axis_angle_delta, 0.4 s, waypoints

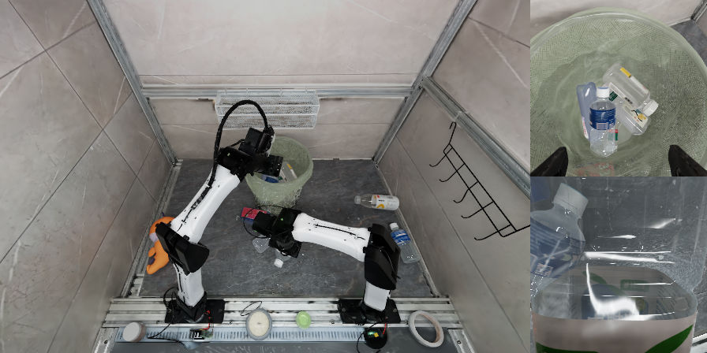R 196 -20 113, 18 -12 -98, -42 -91 3, 60. L 418 43 335, 63 -36 -69, -41 -91 9, 77. Camera -114 57 902, 64 0 -77, 0 -100 0

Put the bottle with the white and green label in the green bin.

right position: -0.2 -0.1 1.2; rotation: 0.88 -0.08 -0.47 0.8; gripper: 3.5
left position: -1.8 1.3 -0.2; rotation: -0.44 0.88 0.16 3.5; gripper: 7.8
